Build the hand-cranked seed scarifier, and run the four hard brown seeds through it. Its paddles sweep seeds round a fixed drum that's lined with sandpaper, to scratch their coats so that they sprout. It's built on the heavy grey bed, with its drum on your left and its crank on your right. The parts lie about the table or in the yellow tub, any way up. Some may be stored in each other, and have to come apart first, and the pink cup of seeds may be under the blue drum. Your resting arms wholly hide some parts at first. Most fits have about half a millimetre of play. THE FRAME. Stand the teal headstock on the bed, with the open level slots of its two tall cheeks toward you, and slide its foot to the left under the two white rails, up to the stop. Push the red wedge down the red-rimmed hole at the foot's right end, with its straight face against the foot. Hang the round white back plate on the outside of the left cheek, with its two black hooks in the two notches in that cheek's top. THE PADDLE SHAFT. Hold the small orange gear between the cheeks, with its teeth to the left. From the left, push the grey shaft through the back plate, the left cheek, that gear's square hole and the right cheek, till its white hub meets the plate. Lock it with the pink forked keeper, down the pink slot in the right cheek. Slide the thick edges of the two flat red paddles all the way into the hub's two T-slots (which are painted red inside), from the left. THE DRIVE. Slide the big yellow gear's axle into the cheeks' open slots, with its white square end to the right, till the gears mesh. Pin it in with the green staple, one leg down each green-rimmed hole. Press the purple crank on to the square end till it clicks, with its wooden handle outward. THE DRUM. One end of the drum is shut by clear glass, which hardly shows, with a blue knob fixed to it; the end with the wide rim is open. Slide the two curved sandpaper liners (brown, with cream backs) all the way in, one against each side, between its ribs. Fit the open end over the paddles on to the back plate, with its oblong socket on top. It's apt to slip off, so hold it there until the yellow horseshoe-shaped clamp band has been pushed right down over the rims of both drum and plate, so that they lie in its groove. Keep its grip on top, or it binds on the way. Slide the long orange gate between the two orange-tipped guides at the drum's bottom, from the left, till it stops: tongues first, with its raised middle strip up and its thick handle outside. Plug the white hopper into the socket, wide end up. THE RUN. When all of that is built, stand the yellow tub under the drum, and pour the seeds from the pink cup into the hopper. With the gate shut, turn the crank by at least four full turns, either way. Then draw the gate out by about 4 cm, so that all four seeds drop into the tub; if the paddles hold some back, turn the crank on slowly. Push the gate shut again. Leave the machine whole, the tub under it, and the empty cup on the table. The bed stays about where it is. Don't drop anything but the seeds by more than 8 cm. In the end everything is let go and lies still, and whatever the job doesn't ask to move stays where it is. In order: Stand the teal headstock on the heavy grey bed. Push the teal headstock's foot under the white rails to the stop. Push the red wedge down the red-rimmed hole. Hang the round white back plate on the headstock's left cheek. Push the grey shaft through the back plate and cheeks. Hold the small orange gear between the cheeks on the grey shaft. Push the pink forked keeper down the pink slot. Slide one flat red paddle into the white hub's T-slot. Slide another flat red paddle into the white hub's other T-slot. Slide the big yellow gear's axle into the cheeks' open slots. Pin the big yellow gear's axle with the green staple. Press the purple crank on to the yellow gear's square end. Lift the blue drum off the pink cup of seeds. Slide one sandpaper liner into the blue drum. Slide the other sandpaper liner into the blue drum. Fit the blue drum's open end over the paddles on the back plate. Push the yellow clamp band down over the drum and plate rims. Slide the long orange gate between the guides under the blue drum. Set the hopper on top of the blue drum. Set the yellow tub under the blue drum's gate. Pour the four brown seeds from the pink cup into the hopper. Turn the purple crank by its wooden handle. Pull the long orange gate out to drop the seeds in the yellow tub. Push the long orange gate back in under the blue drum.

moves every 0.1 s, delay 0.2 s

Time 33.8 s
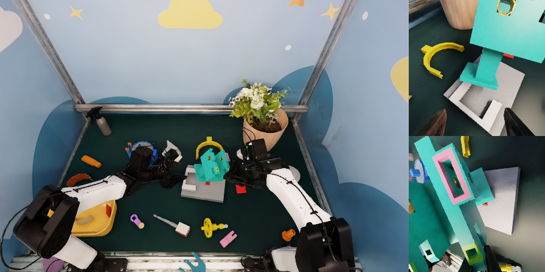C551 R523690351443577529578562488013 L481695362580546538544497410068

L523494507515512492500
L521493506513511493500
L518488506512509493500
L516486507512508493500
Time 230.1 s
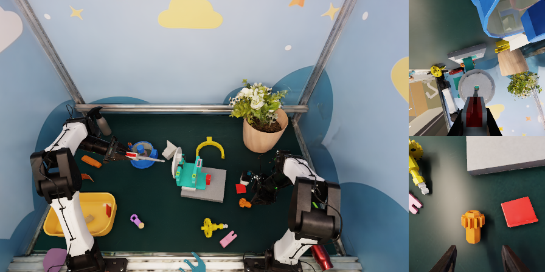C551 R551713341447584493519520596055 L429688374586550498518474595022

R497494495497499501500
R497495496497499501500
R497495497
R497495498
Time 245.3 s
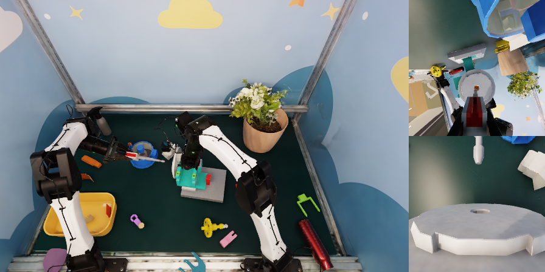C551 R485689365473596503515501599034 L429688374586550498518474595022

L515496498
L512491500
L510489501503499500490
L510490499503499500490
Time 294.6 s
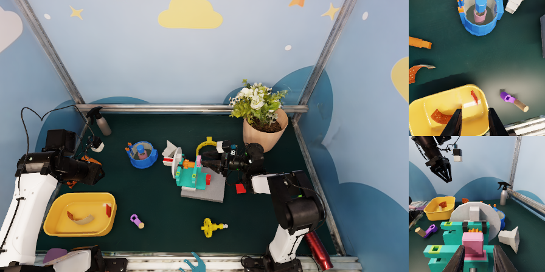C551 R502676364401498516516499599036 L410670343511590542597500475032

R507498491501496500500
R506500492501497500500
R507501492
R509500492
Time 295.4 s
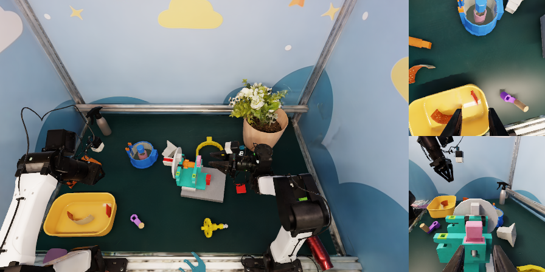C551 R508675363401498516516498599036 L410670343511590542597500475032

R501500493
R501500494
R501500494
R501500496
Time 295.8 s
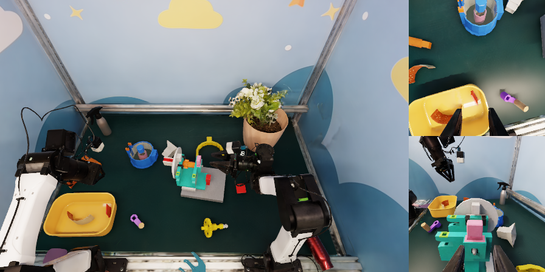C551 R509675363401498515515498599036 L410670343511590542597500475032

R500500497
hold
hold
hold
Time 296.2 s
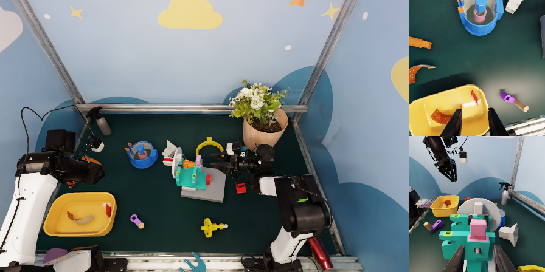C551 R509675362401498513514498599036 L410670343511590542597500475032

hold
R505499499497504499500 L499511495498496500495
R510499497495508499500 L499522490496492499495
R515499496491512498500 L497535484494487499490
R518501498489515497500 L496541482494484500492
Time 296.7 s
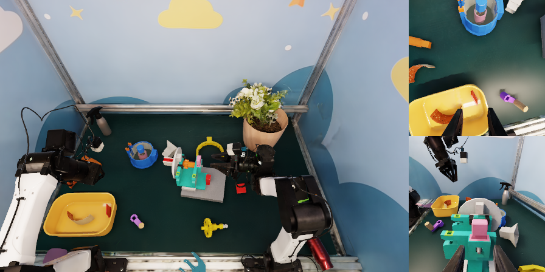C551 R510674361401498514514498599036 L410672343511591541597499477029

R516504502488515496500 L495535485496484501500
R517508502486516496500 L493534487497483502493
R518511502485517495500 L492535488498481502493
R518513501484516495500 L492535488498482502500
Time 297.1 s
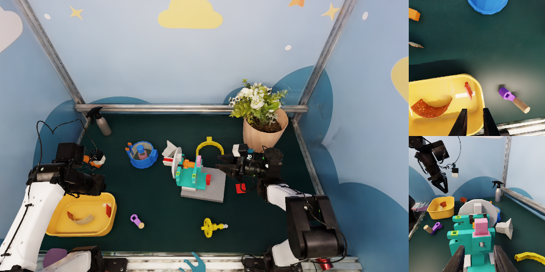C551 R514671358403500524524502597036 L410683336508594534599496488020

R519511501485516494500 L492537487498481502500
R520513501484517493500 L492537487498481503500
R518514500484515493500 L493534488499483503500
R521514498482517492500 L492531489499484504500
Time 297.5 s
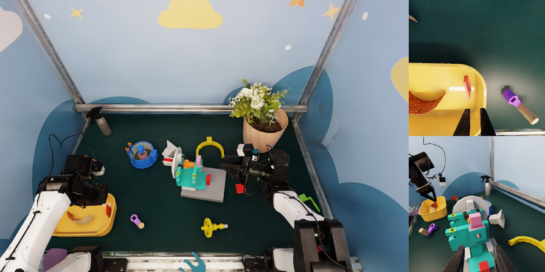C551 R520670357408507539540510591036 L409696330502596528600496507013

R524513497481518491500 L492528491500484504500
R527509497481520489500 L493519495501488503500
R528505497481520487500 L494510498502492503500
R529507495480519486500 L495503502503496503500
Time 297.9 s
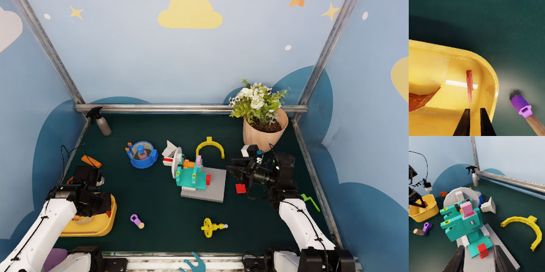C551 R526671355417520552555519581036 L408706326497597524598498521013

R530510493479519485500 L495502501502498503500
R530512491478518485500 L496503499
R530511490478517484500 L496504497
R531509489479517483500 L497503497
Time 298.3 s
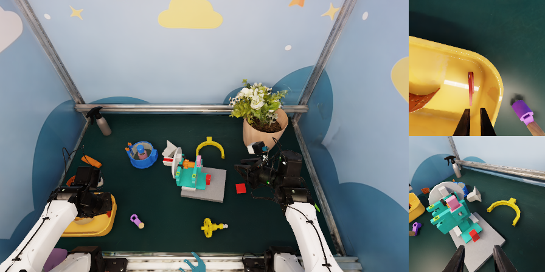C551 R534669354431537562572522566036 L408707327495596526597498525013

R532509487479516482500 L498502498
R531509486479515481500
R531509485478514481500
R531510486478512481500
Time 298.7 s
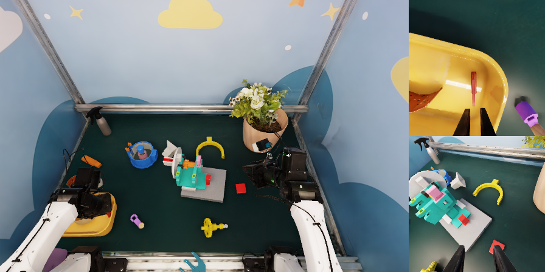C551 R542669351448556564584520550036 L407707326493596526597500526013

R529510485479511482500
R523509487483508485500
R520507488485506486500
R517505489486505488500
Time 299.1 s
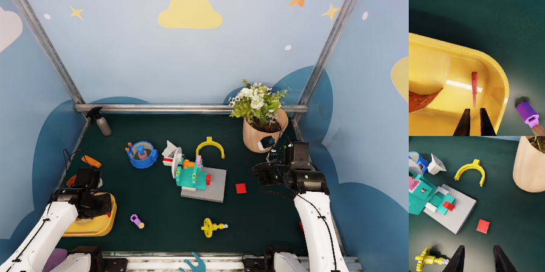C551 R550669349467574559592513536036 L407707326493596526597500526013

R514503491488503489500
R512502492489502490500
R508502493491501492500
R508501494492501492500
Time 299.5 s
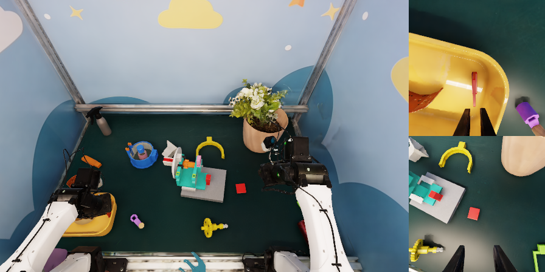C551 R556670346478583552596507529036 L407707326493596526597500526013

R508501494492501492500
R509500495492501492500
R506500497493500494500
R503500498495499496500
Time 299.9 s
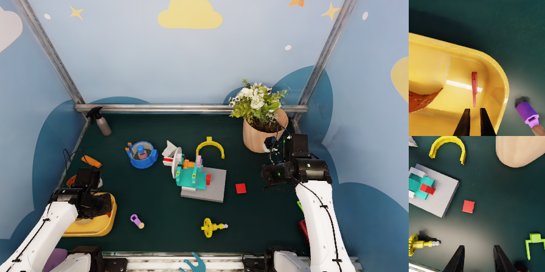C551 R558670345484587547596504526036 L407707326493596526597500526013

R501500498496499497500
R500499499497499498500
R499499500498498498500
R499499500498498498500
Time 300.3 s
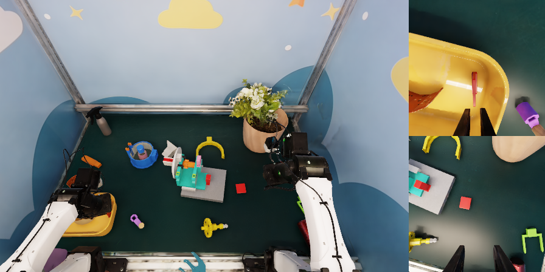C551 R559670344488589544597501525036 L407707326493596526597500526013

hold
hold
hold
hold
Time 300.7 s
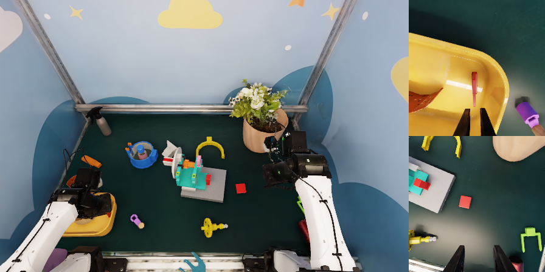C551 R559670344488590543597500526036 L407707326493596526597500526013

hold
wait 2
L499509502
L498516504500499500500
L498516504
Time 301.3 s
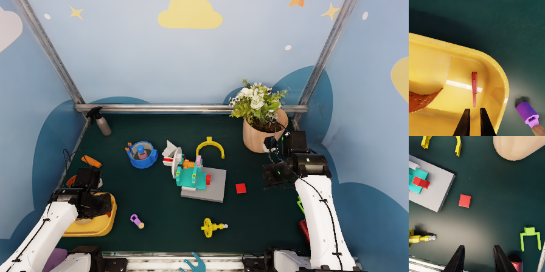C551 R559670344489590542597500526036 L407708326493596526597500526013

L498514507
L498512510
L498512509
L498511508
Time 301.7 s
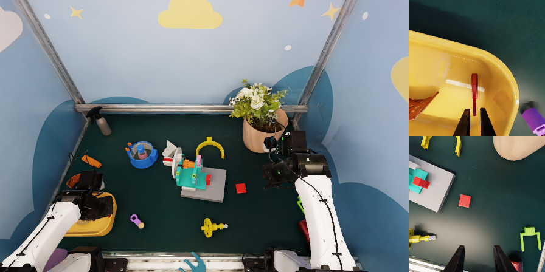C551 R559670344489590542597500526036 L407713326493597524597501526013

L498507508
L498506507
L498507507
L497508505
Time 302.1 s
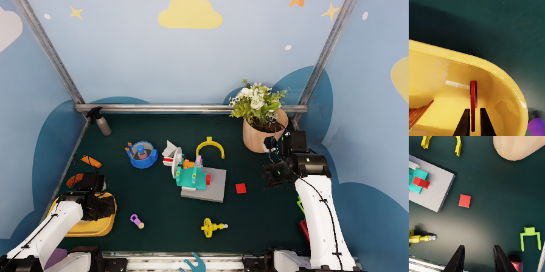C551 R559670344489590542597500526036 L407716327493597525597500526013

L497509505
L497507504
L498504504
L498501503
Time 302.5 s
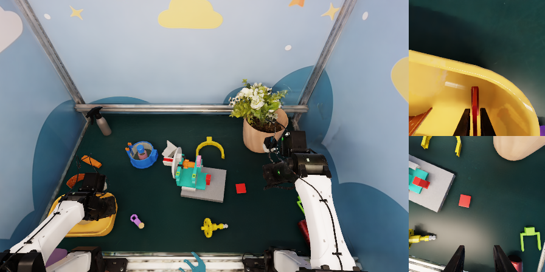C551 R559670344489590542597500526036 L406718328493596525597500526013

L498501502
L498501501
L498501501
L498501501
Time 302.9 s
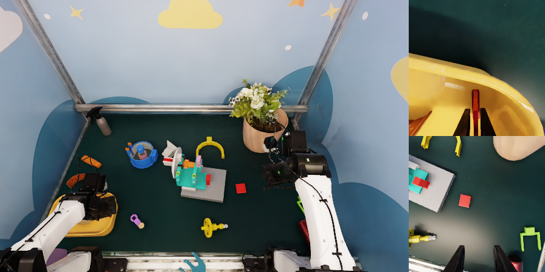C551 R559670344489590542597500526036 L406719329493596526597500526013

hold
hold
hold
hold
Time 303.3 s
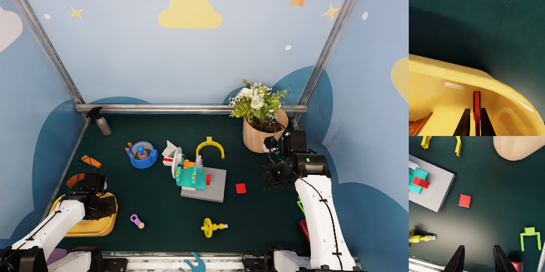C551 R559670344489590542597500526036 L406719329493596526596500527013

L500500500499500500486
L500500500499500500486
hold
hold
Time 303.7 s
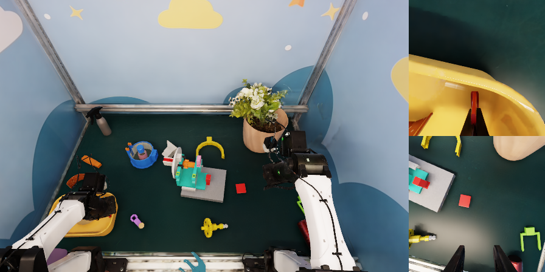C551 R559670344489590542597500526036 L406720329493596526596500526003

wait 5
L500488500
L500478500
L500463490501504500497
L500452479501508500497
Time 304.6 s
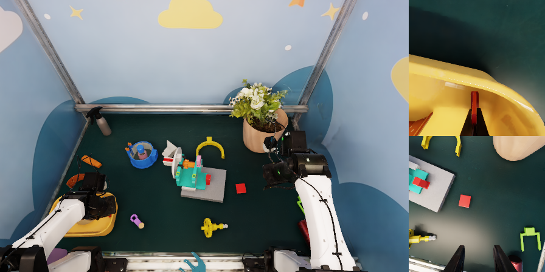C551 R559670344489590542597500526036 L406719329493596525596501526003

L502450470501515501497
L505454463497520501497
L512468474494525502497
L517478487494527502497
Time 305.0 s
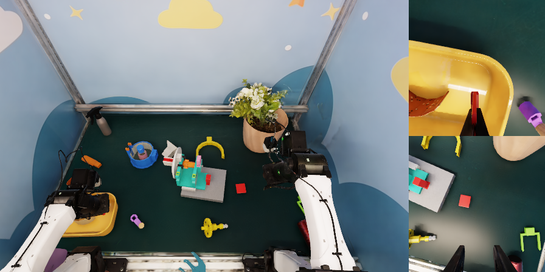C551 R559670344489590542597500526036 L405704326494595530598501519003

L520484500495528501497
L521485507498529501497
L521484512500528501497
L521483514501528501497
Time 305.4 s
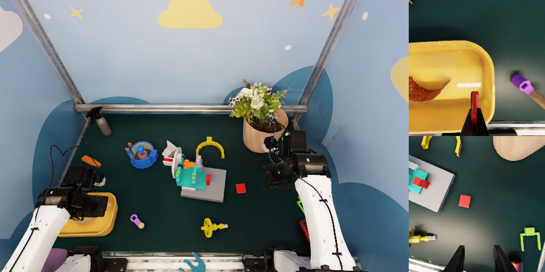C551 R559670344489590542597500526036 L408697322498596527600503498003

L521481516502528500497
L521482516502528500497
L521483515503528500497
L522482515503528500497
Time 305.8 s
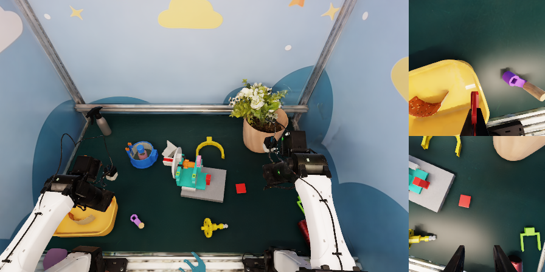C551 R559670344489590542597500526036 L413694327503597523596504472003

L522482515503528500497
L523482515503528500497
L523482515503529499497
L523482514503529499497
